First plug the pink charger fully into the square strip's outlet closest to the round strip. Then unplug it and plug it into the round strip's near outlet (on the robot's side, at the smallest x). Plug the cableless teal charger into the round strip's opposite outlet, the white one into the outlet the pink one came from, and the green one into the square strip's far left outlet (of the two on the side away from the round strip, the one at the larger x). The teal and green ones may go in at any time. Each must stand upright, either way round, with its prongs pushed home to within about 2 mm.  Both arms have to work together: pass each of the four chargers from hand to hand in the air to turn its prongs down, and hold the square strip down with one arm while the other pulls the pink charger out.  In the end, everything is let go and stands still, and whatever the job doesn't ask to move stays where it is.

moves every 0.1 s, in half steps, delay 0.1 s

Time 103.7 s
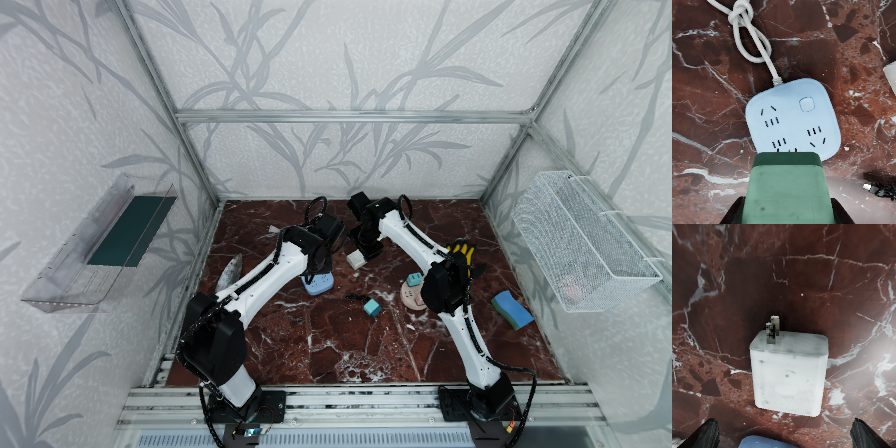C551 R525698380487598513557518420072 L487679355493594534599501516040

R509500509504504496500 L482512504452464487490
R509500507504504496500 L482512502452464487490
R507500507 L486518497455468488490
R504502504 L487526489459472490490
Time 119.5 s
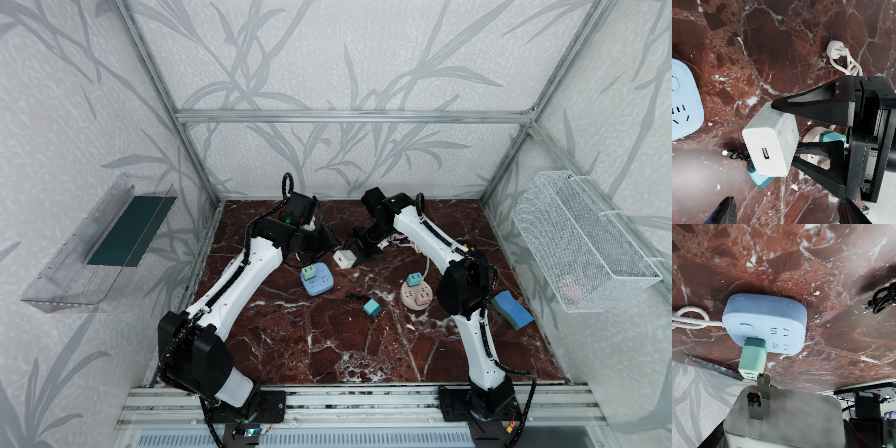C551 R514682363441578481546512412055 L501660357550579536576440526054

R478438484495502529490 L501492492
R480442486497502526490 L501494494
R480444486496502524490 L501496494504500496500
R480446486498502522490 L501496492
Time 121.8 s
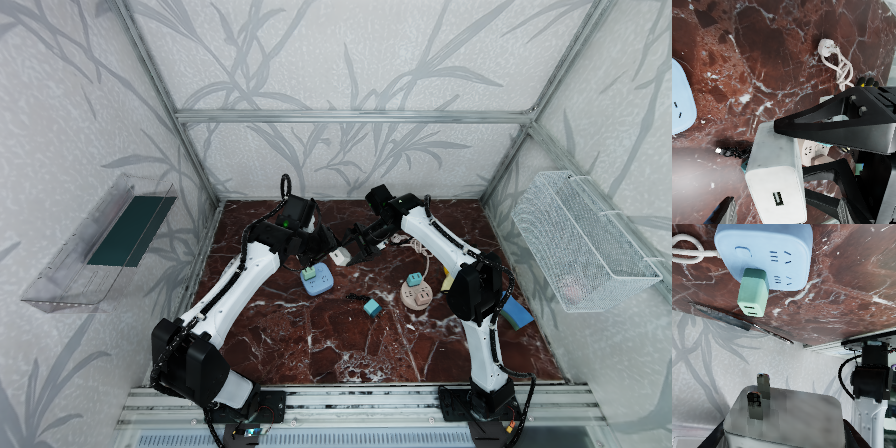C551 R509671358427564477541515410055 L502659356553576537574437524054

R500504502
L497510506488498497500
L493518511477496494500
L499526512477496494500
L503530514482496498500
L509528509488498499500
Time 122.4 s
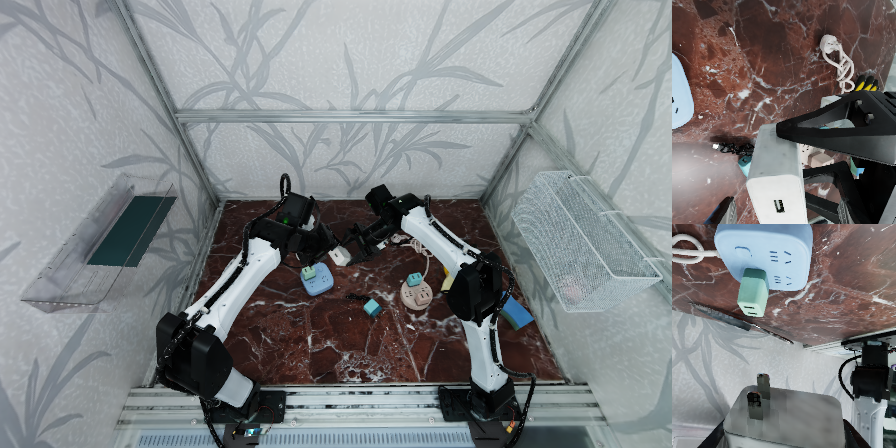C551 R509671358427564477541515410055 L502661357554577533572437528054

L509522507492498501500
L509522511
L509524513
L511528513
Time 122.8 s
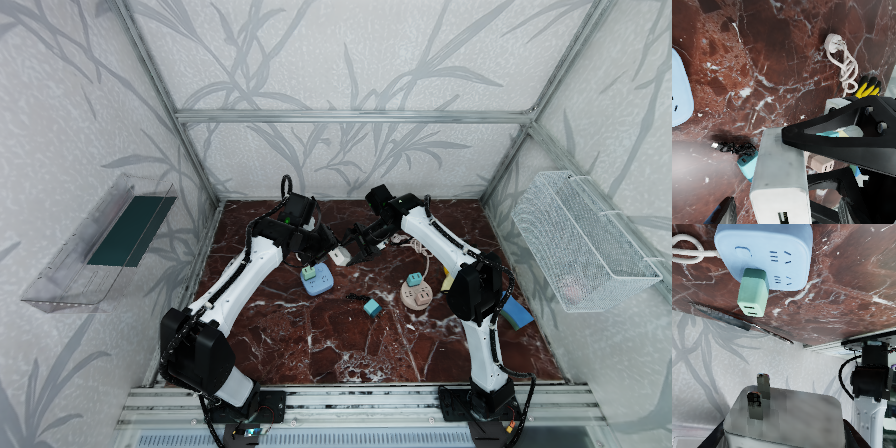C551 R509671358427564477541515410055 L502662357555578532571437531054

L513530511
L509528509
L505526508
L501522508
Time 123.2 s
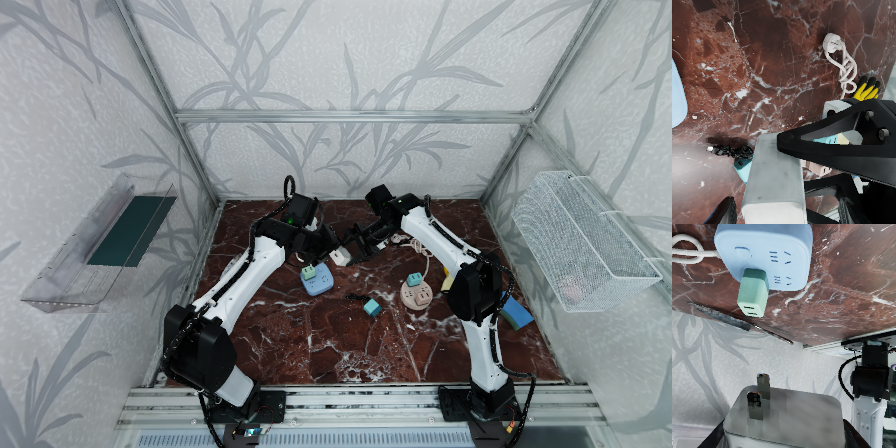C551 R509671358427564477541515410055 L504663358555577532571437531054

L501522506
L501522506
L501520506
L500512504
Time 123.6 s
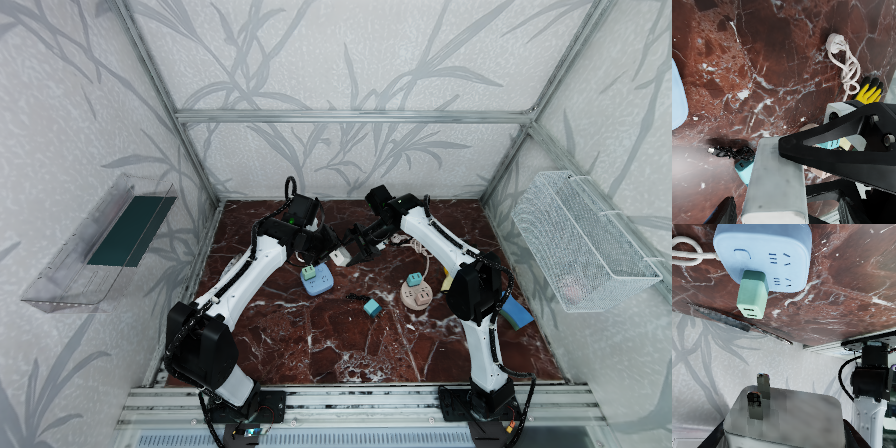C551 R509672358427564477541514410055 L504665359555578531571437532054

hold
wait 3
L500500496
L501504490
L501504490
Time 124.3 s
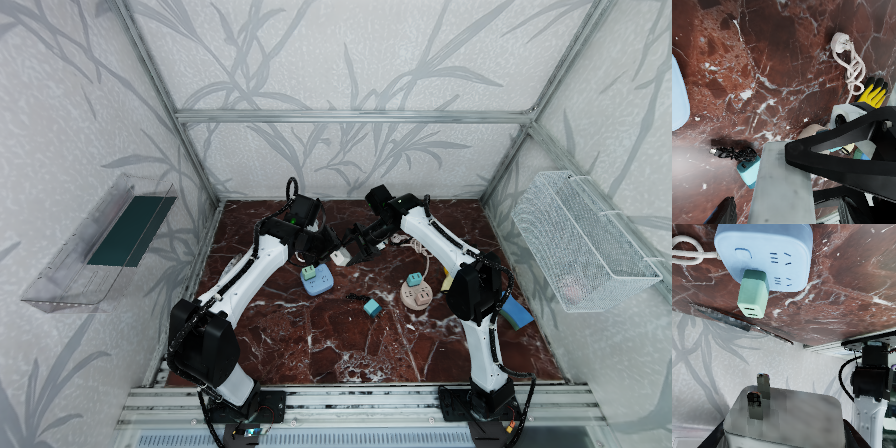C551 R509672358427564477541514410055 L504666359554579530572438532054

L499500490
L498490496
L498488498
L498488496
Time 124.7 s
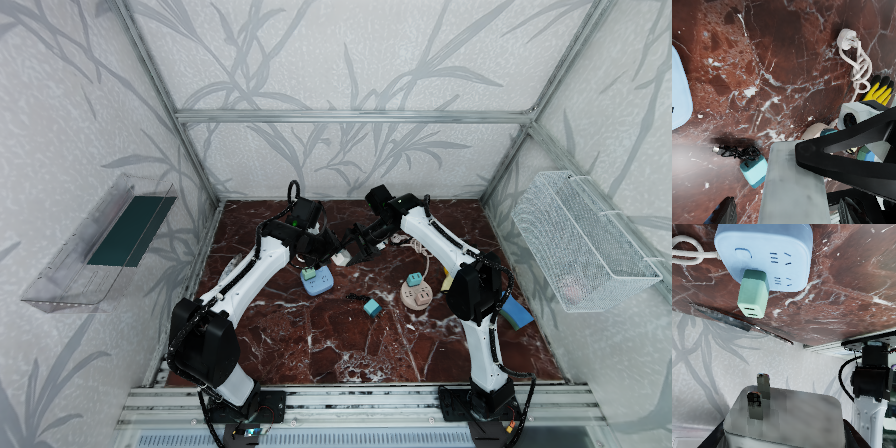C551 R509672358427564477541514410055 L505668358554579529572439533054

L498488496
L498488496
L498488498
L498492498
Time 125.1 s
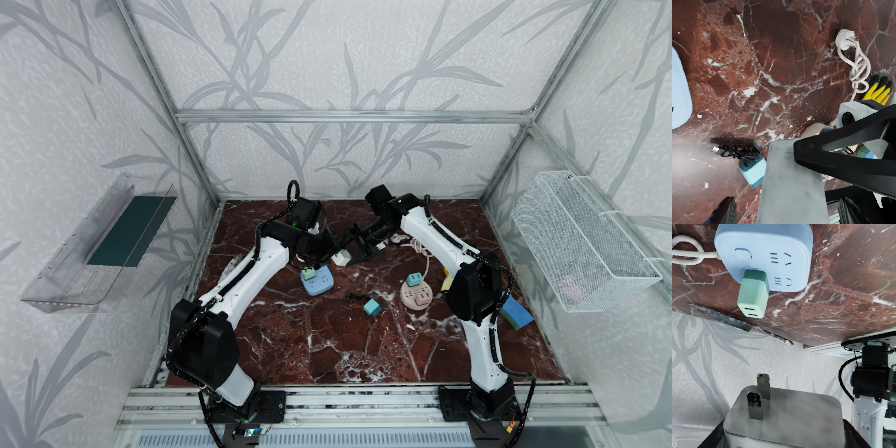C551 R509672358427564477541514410055 L505668358554579530572439533054

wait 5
L502504502
L507508505
L507512507
L507510507
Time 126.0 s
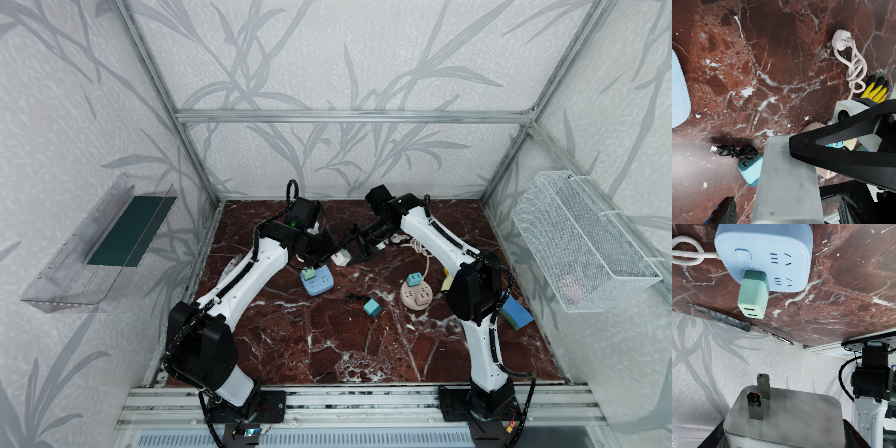C551 R509672358427564477541514410055 L505667358554578530572438532054

L507512505
L506510503
L504512504
L504512502
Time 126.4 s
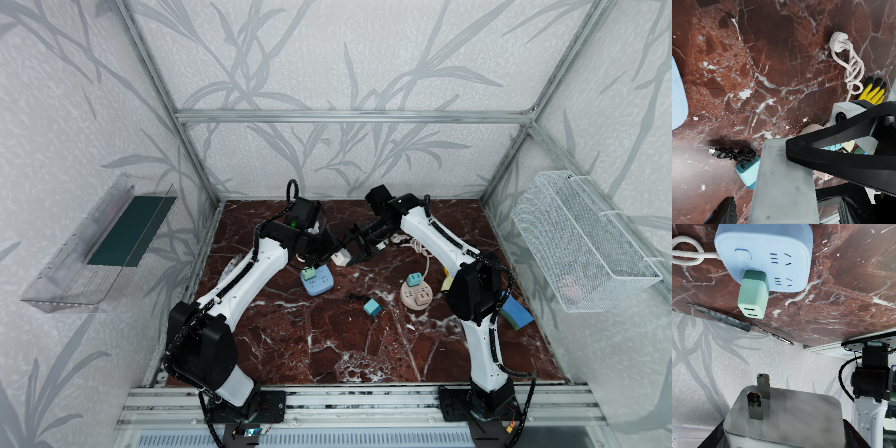C551 R509672358427564477541514410055 L505667358555578531571437532054

L504512502
L504512502
L504512502
L502510502
L500506502
hold
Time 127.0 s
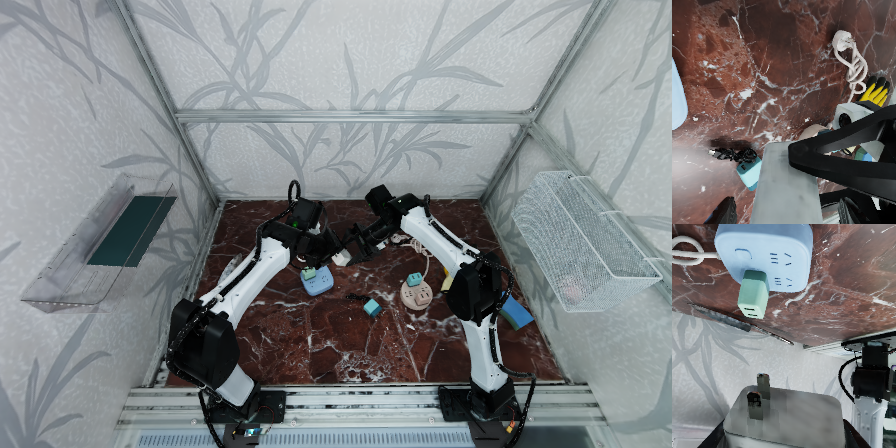C551 R509672358427564477541514410055 L505668358554578530572438532054

hold
hold
L500500500500500500463
L500500500500500500463
L500500500500500500480
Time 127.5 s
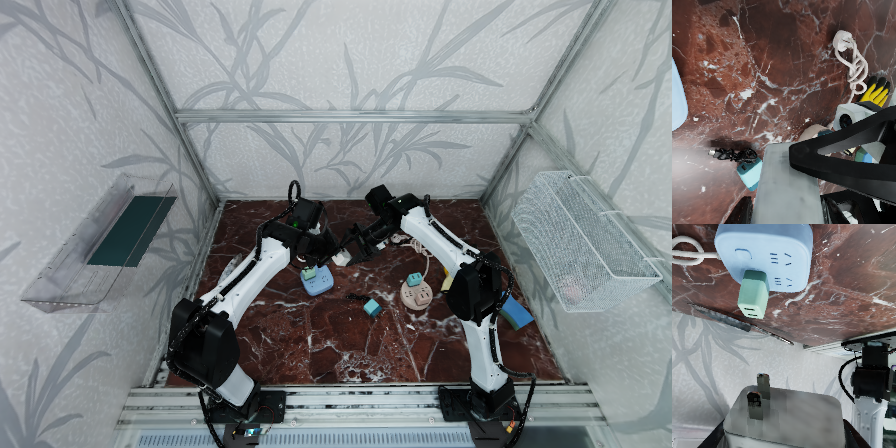C551 R509672358427564477541514410055 L505668358554578530572438532034

L500500500500500500485
L500500500500500500485
L500500500500500500485
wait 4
R500500500500500500519
R500500500500500500519
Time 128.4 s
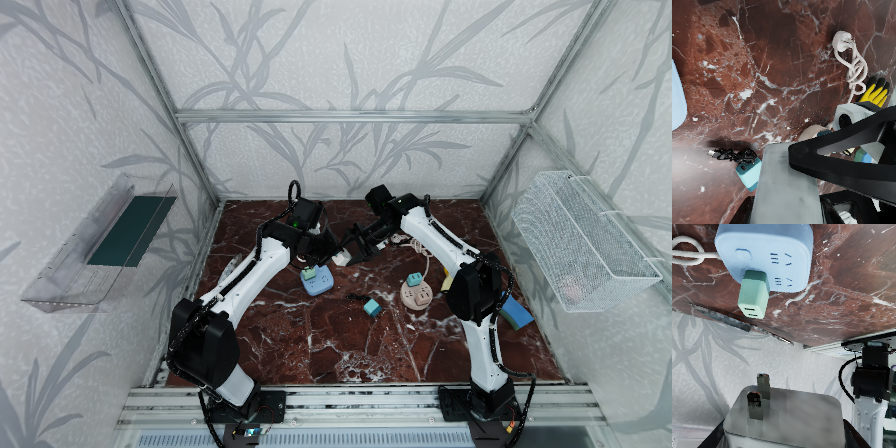C551 R509672358427564477541515410057 L505668358554578530571438532031

R500500500500500500515 L500500498500502500487
L500500498500502500487
L500500498500502500487
hold
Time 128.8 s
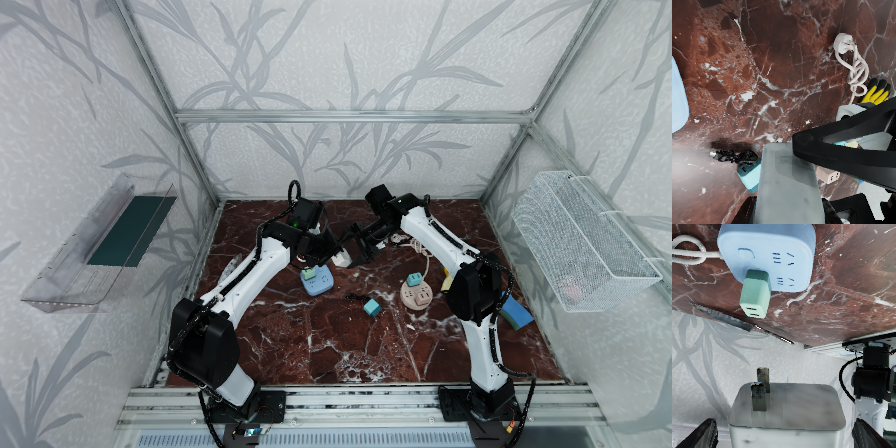C551 R509671359427564477541515410073 L505668359554579531572438532030

R523482506
R546462514
R552460513
R568466515496504498500
R571478511492506497500
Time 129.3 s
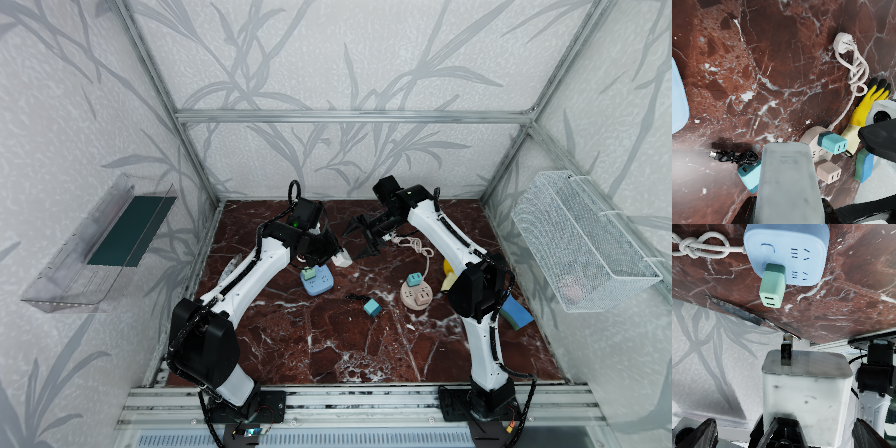C551 R514665363425564482539520410073 L505668359554579531572438532030

R565484508492504497500
R568484515494508499500 L494506499493500509490
R570488519496512500500 L488512499488498519490
R573490523496514500500 L484512504484498526490
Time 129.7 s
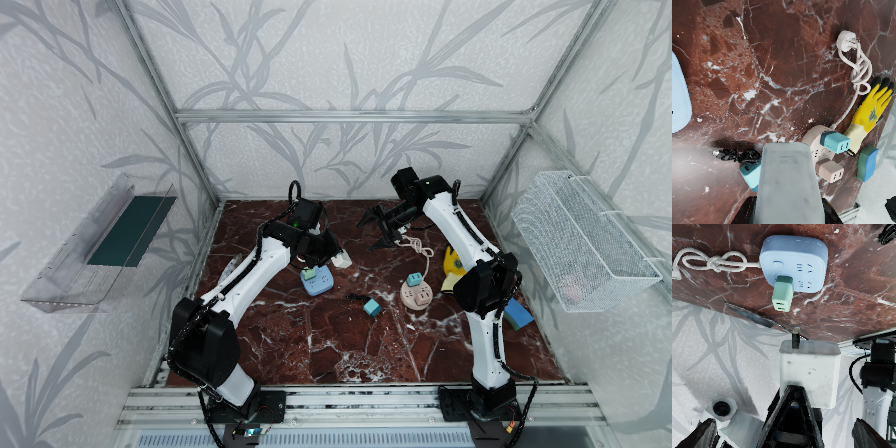C551 R525661368425565486534519408073 L505669358553580528573440533030

R575484527498516502500 L480508506485496532490
R575476527500516504500 L476508502483496536490
R562474520500514504500 L476510496483496534490
R552470513502512504500 L469516493480496538490
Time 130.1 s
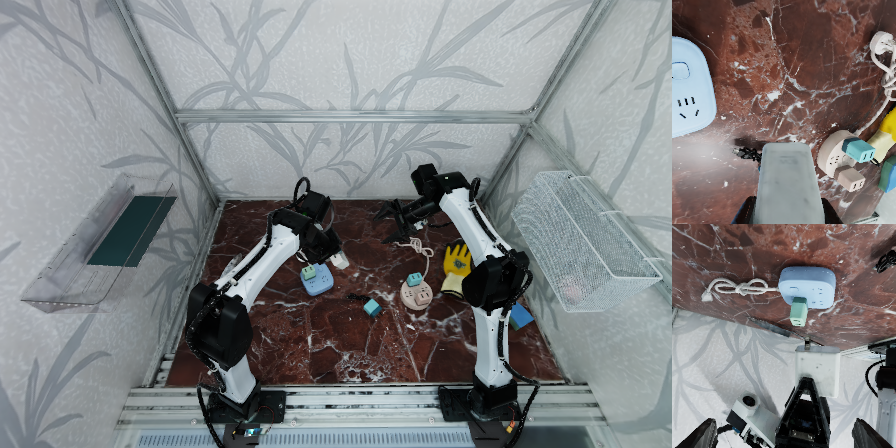C551 R537660375424565494523519405073 L504672360542588521580453538030

R541472508502508504500 L465520491476496545490
R526474499502504504500 L461520494475496549490
R514476495 L459522492473496553490
R505484487 L456528484473496551490
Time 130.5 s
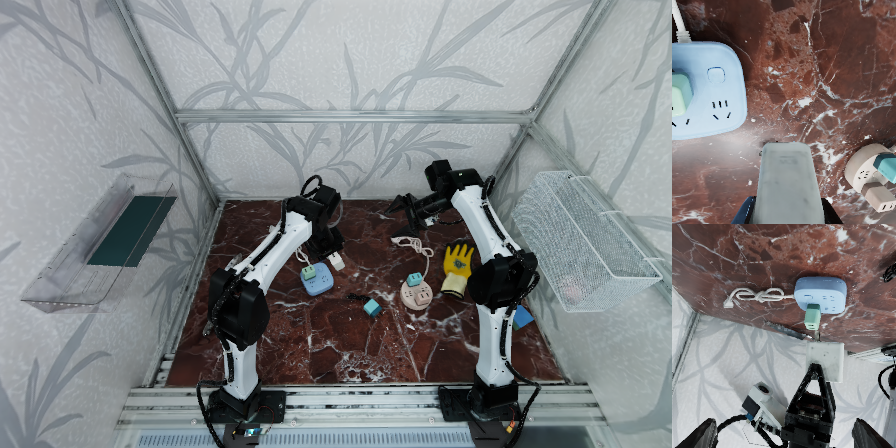C551 R544658378424565500518520404073 L502675361525596512586473543030

R501486486 L456532482475494547490
R501486486 L462522478481494534490
R501486486 L468520481488496525490
R501486486 L475514486494496517490
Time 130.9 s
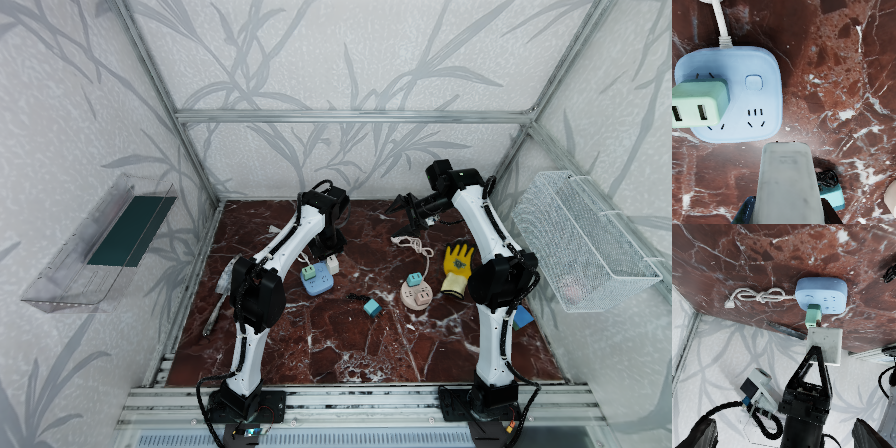C551 R544658378424565500518520404073 L499681361508600501589492544030

R501486488 L481516490497496514490
R501488490 L483522490497496512490
R501492494 L487520493499496510490
L490516499501496508490
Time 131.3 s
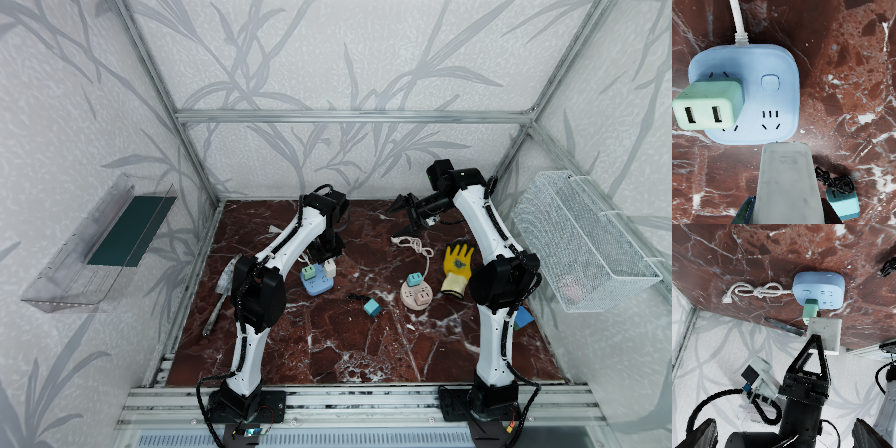C551 R544657377423564499518521404073 L497684360504600499589497545030

L492512501503496508490
R502504502 L492512501503496508490
L492508499503496508490
L492500499503496506490
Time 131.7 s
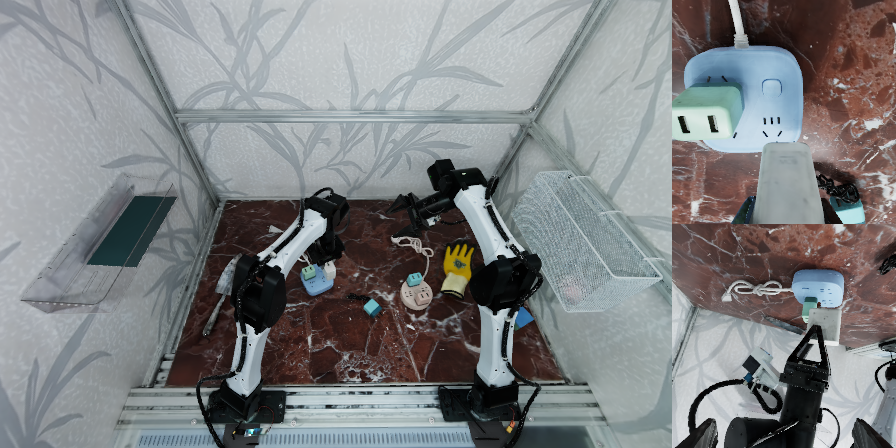C551 R544656377423564499518521404073 L497687360503600498590498544030

L492496499503496506490
L492494497501496506490
L492494497501496506490
L489494495501496508490
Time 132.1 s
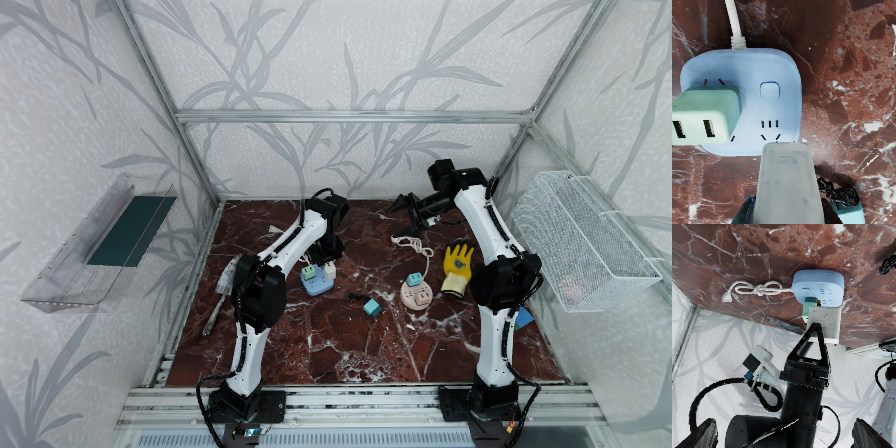C551 R544656377423564499518521404073 L497688360503600499590497544030

L491494495501496506490
L493494495501496506490
L495494494
L496494496
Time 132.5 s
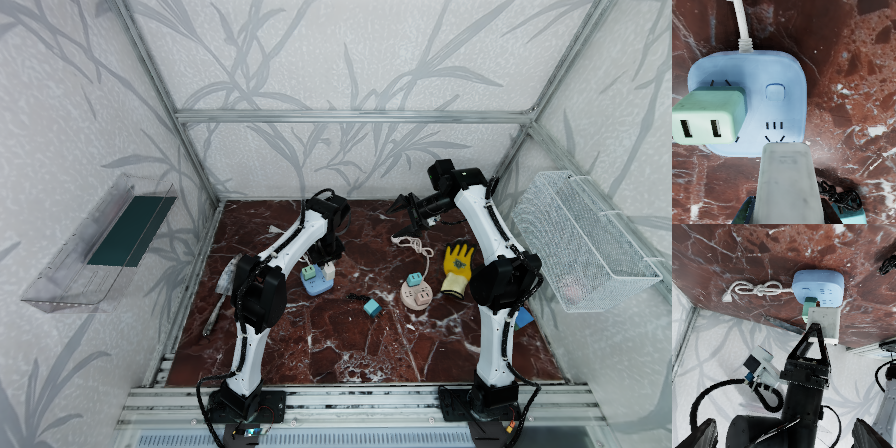C551 R544656377423564499518521404073 L496688360501600499589500546030

L498494498
L498494500
L500494502
L500494502
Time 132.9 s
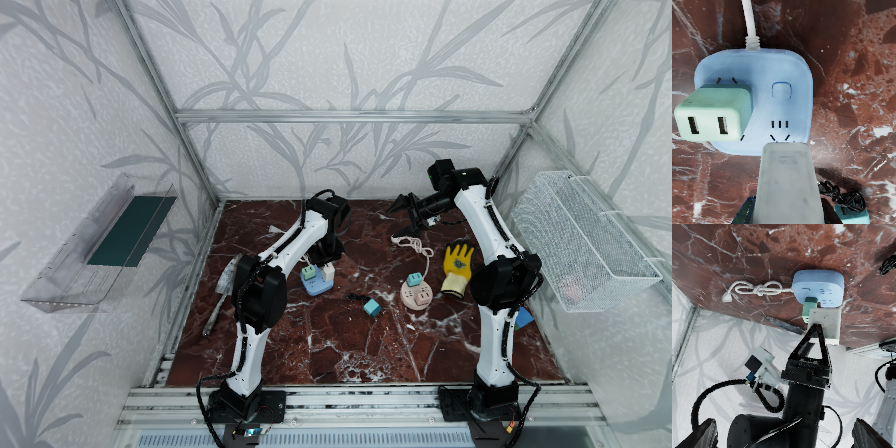C551 R544656377423564499518521404073 L496688360500600499589501546030

L500494502
L500496502
L502494502
L502496502
L502496502
L502496502
L496504502500500496490
L492510503
L490518503
L494520501
L494524503
L494524503
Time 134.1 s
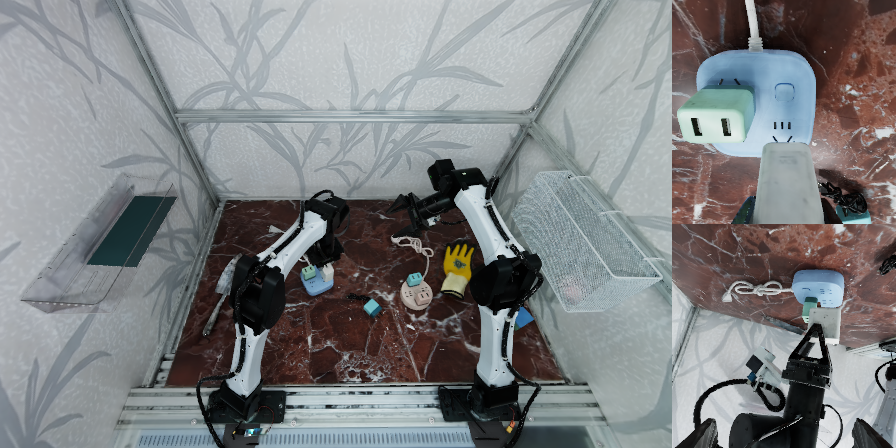C551 R544656377423564499518521404073 L495688359500600499588500547030

L494524503498502496490
L496524502
L498522502
L500518500
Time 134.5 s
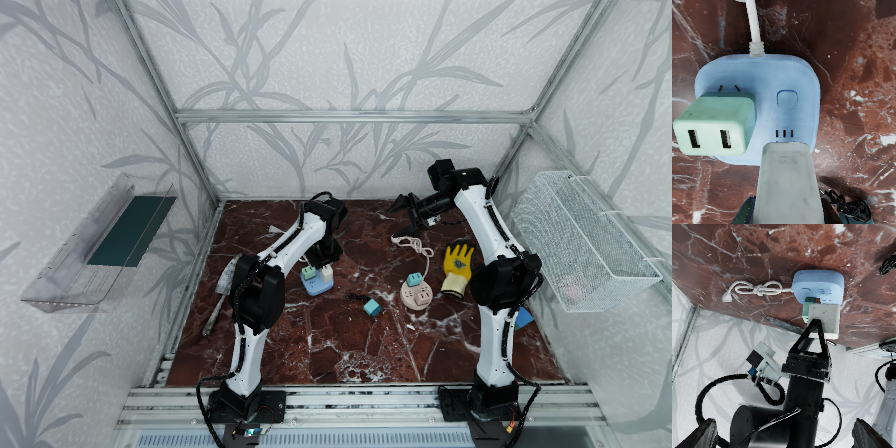C551 R544656377423564499518521404073 L494691360500600499588501547030

L500514500
L500510500
L500510500
L500510498
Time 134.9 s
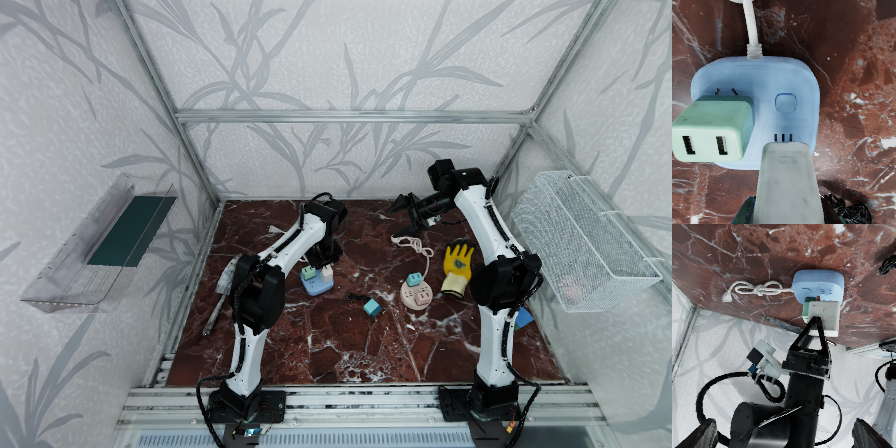C551 R544656377423564499518521404073 L495692360500600500588500547030

L500508498
L500504498
hold
hold
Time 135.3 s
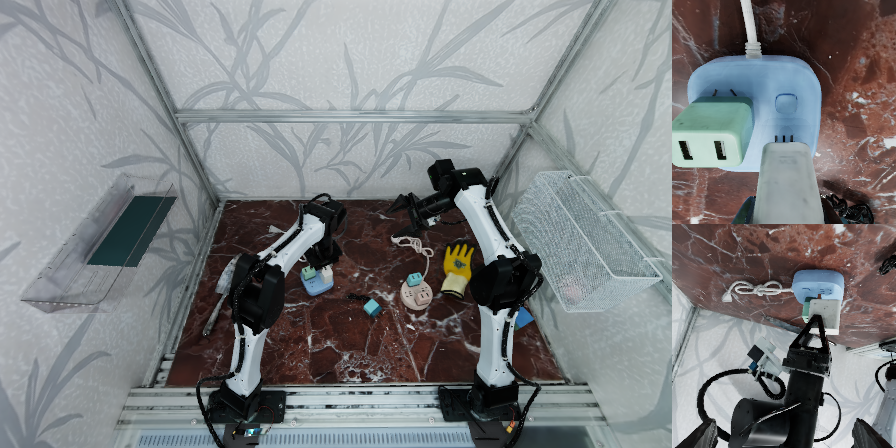C551 R544656377423564499518521404073 L494692360501600499589499546030

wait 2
L498506500498498500490
L498510500
L500516500496500502490
L500518498494500503490
L500520498494500503490
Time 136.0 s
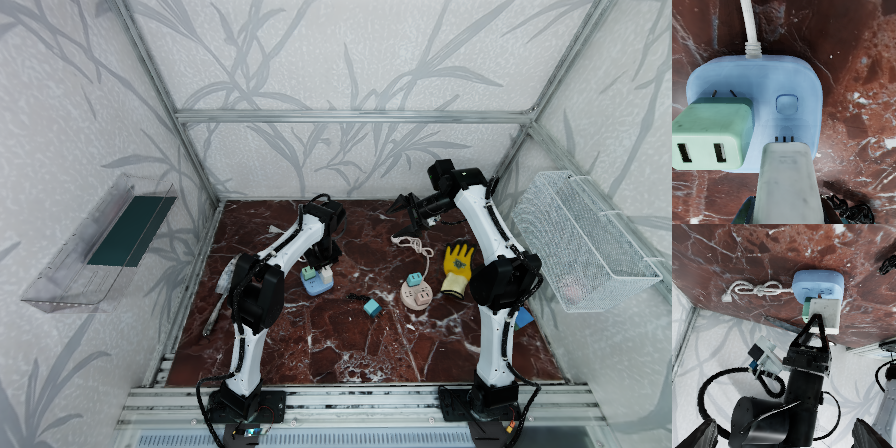C551 R544656377423564499518521404073 L494693360502600498589499546030

L502524498492500503490
L500524498494500505490
L500524498494500505490
L500524498494500505490
L500524498494500505490
L500524498494500505490
L500522498494500505490
L500520500494500503490
L500510500
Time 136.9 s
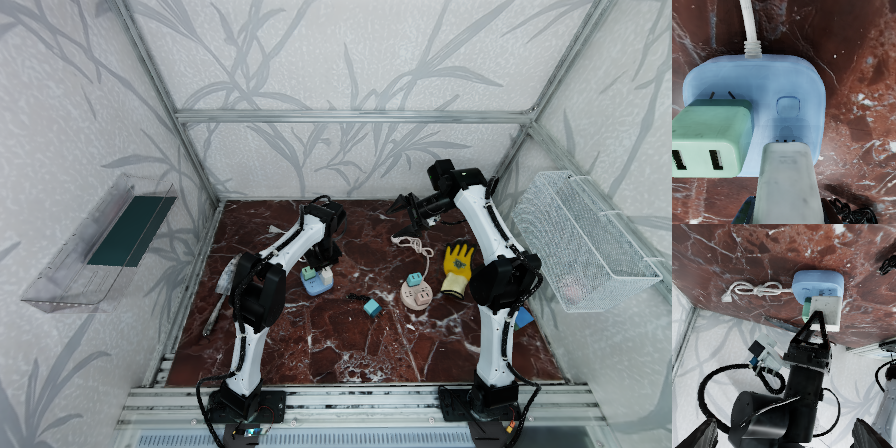C551 R544656377423564499518521404073 L494695359501600496589501546030

hold
L500496502
L500494502
L500496502
L500496502
L500496502
L500496502
L500496500
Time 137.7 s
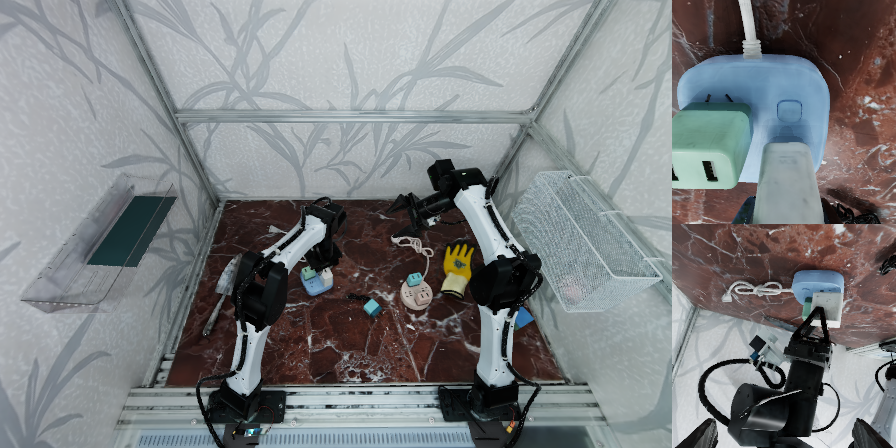C551 R544656377423564499518521404073 L494696359501600495589502546030

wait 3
L498508496
L495518494496500502490
L495528494
L493538491494500503490
L493544491492500503490
L491546491492500503490
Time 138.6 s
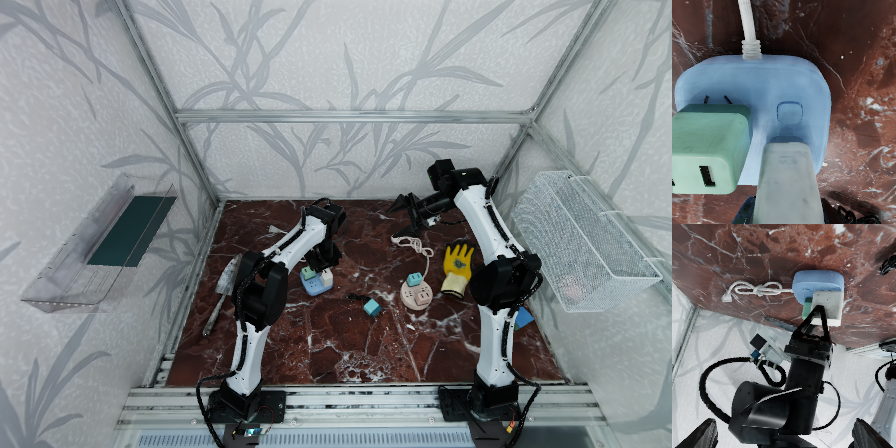C551 R544656377423564499518521404073 L494697359501600495589502546030

L491550489490500503490
L491554487490500503490
L491550487490500503490
L491544487490500503490
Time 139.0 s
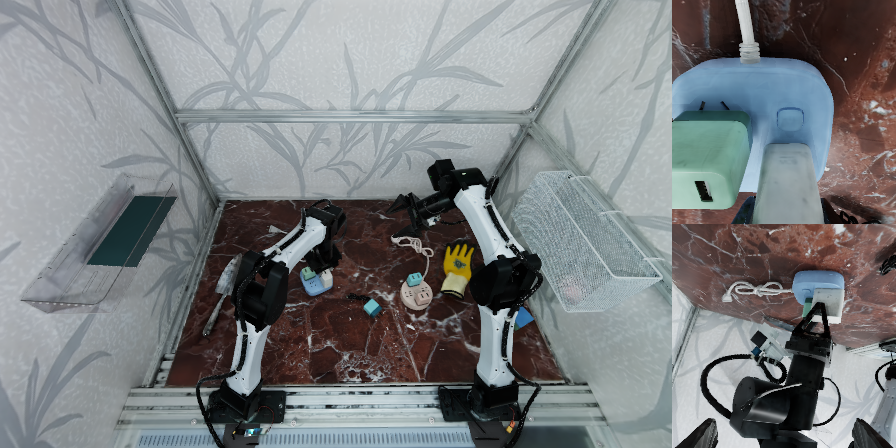C551 R544656377423564499518521404073 L494699359501600495589502546030

L491544487490500505490
L493542487490500505490
L495520494498500500490
L500498502504500498490
hold
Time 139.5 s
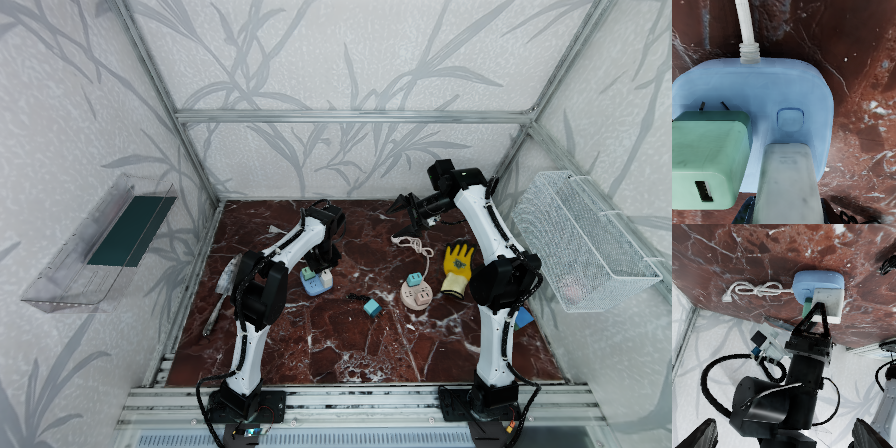C551 R544656377423564499518521404073 L494699359502600495589501546030

hold
hold
hold
L502500502502500498515
L502500502502500498515
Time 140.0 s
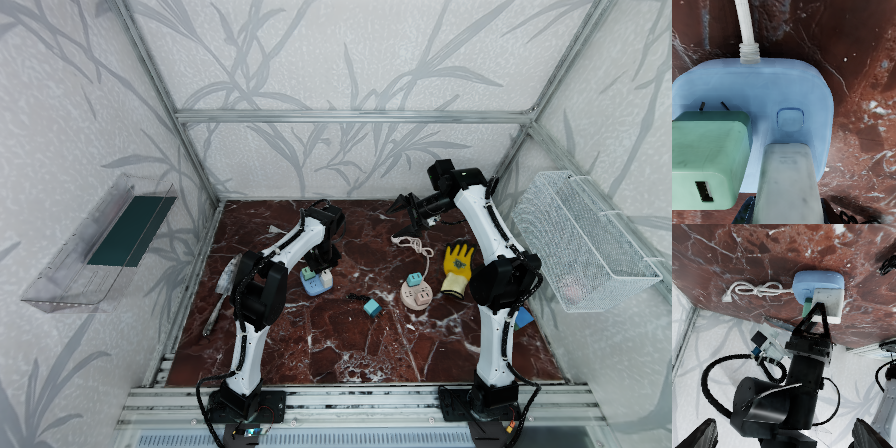C551 R544656377423564499518521404073 L494699359502600495589501546031

L502498502502500500511
L502492502
L502492502
L500492502
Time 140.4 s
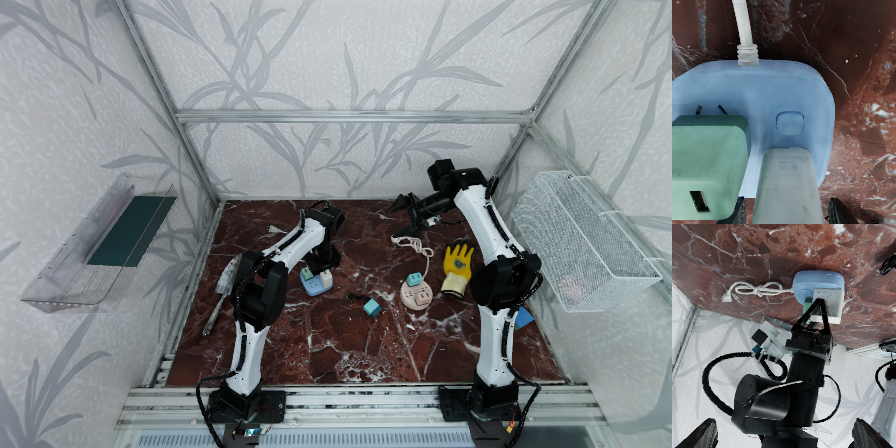C551 R544656377423564499518521404073 L494700359502600495589501546043

L500458502
L500426502
L487400495
L472398479
L439408456494500503500
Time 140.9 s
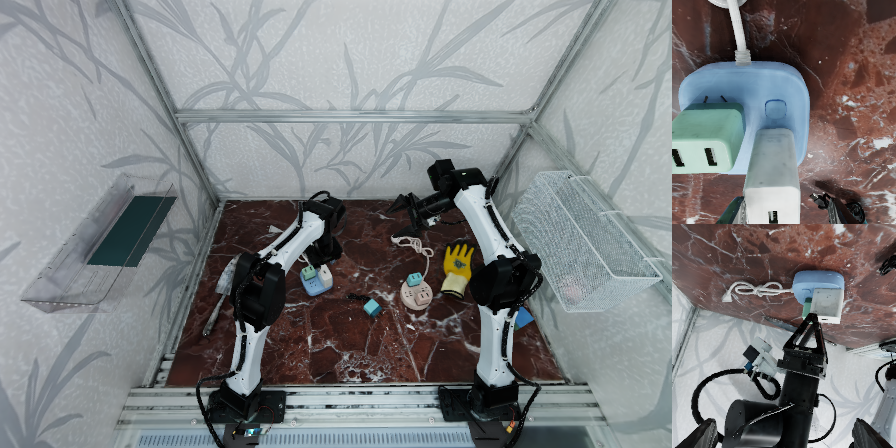C551 R544656377423564499518521404073 L495690361503600498589498546043

L418408446494500503500
L421422452
L435444454
L462476464492504503500
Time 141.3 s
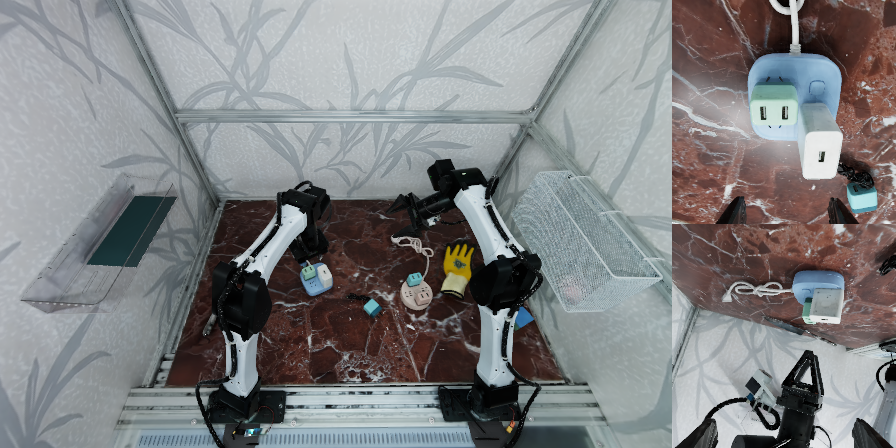C551 R544656377423564499518521404073 L484677357504600499588497548043

L481496474492504503500
L490500483494504503500
L493498487
L493496489
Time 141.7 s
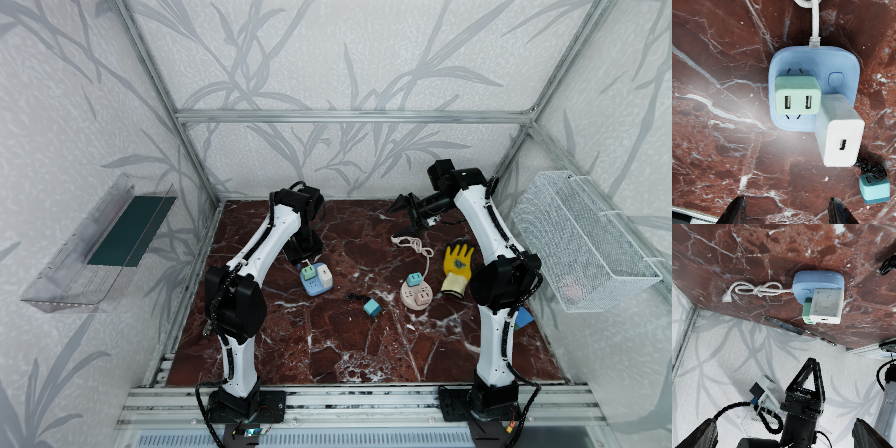C551 R544656377423564499518521404073 L482676354503600497588499547043

L493496491
L495494490
L495494494
L498494496
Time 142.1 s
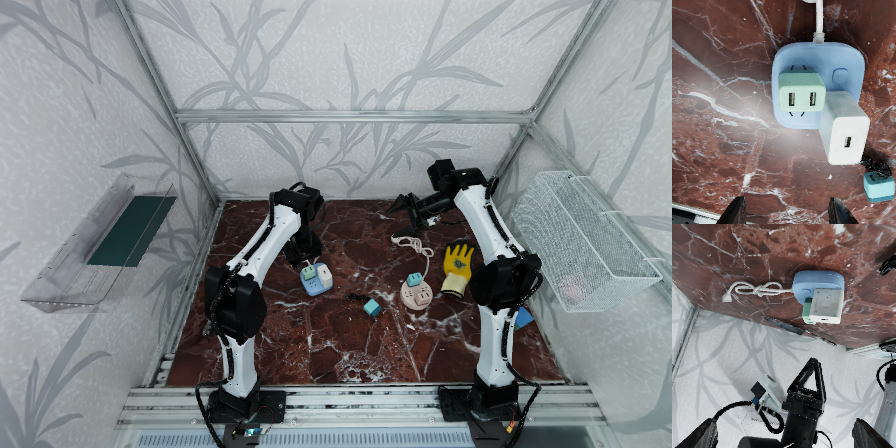C551 R544656377423564499518521404073 L481676353502600496589500546043

L498496498
hold
hold
hold
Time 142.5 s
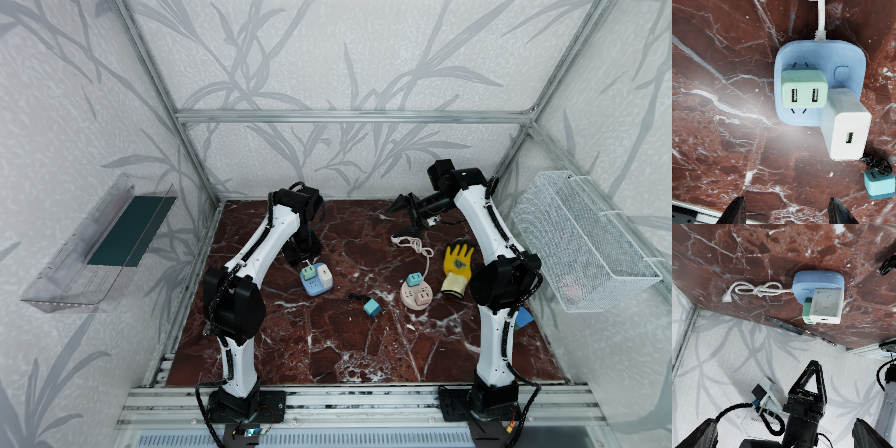C551 R544656377423564499518521404073 L481675353502600496589500546043

hold
hold
hold
hold
